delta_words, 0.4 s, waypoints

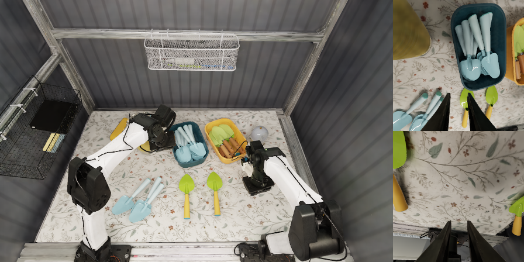R 237 800 317, 5 100 -7, 96 -3 29, 31. L -124 741 495, 14 95 28, 98 -18 12, 31. Camera 893, 0 79 62, 100 0 0

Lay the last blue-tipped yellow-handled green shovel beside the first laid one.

R right 135 up 2 near 6 tipnear 4 ccw 17 tipright 1 close 1 L left 41 down 32 near 123 cw 23 tipleft 24 close 1
